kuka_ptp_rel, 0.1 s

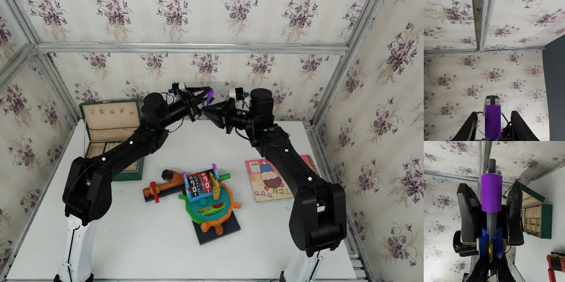R joints 13 104 90 3 -49 73, 463 -55 336, 43 89 -12, 8 -17 -98, 8. L joints -26 129 108 35 34 -100, 532 -60 344, 47 -86 21, -8 19 98, 38. Camera -113 -62 867, 65 -1 -76, 0 -100 2

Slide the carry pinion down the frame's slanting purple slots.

R: GRIP(0.0)
L: PTP_REL {A1 0.24, A2 0.47, A3 0.63, A4 -0.04, A5 0.54, A6 -0.27}
L: GRIP(38.2)
